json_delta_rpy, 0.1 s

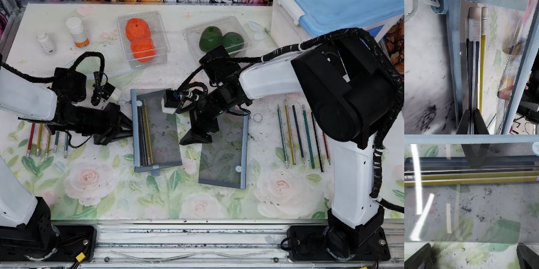R 287 28 14, -9 69 -72, 99 14 0, 90. L 272 144 15, 13 -80 -58, 7 -58 81, 6. Camera -119 -8 704, 48 -2 -88, 0 -100 2

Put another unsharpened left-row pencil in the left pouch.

{"right": {"grip": 0.95}, "left": {"position": {"x": 0.8, "y": -0.5, "z": 0.6}, "rotation": {"roll": 0.1, "pitch": -0.1, "yaw": -0.2}, "grip": 0.00}}
